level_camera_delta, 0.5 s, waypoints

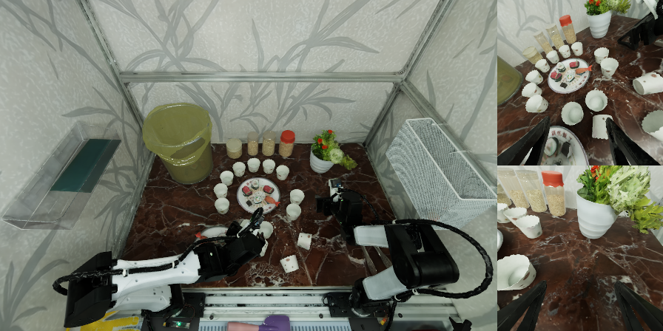R 328 805 497, -7 46 88, 99 -9 13, 94. L 5 731 319, 33 53 78, 84 22 -50, 74. Camera 875, 0 77 63, 100 0 0

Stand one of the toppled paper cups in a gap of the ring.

R500500500500500500500 L527550464502506502501
